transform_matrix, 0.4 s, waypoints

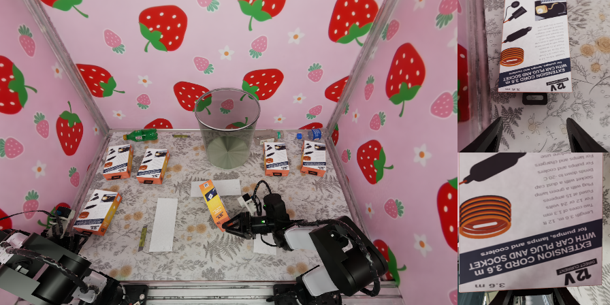R 191 -57 102, 3 96 -28, 6 -28 -96, 38. L 171 474 77, 56 -10 -82, -17 -99 0, 72. Camera -116 -57 885, 63 0 -77, -1 -100 0
right matrix: 0.998 0.057 0.025 0.191 -0.009 -0.277 0.961 -0.057 0.062 -0.959 -0.276 0.102; gripper: 0.038
left matrix: 0.809 -0.166 0.564 0.171 -0.134 -0.986 -0.098 0.474 0.573 0.004 -0.820 0.077; gripper: 0.072

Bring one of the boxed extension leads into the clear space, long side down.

right matrix: 0.996 0.031 -0.079 0.175 0.083 -0.174 0.981 -0.027 0.016 -0.984 -0.176 0.109; gripper: 0.026
left matrix: 0.809 -0.166 0.563 0.171 -0.134 -0.986 -0.098 0.474 0.572 0.004 -0.820 0.077
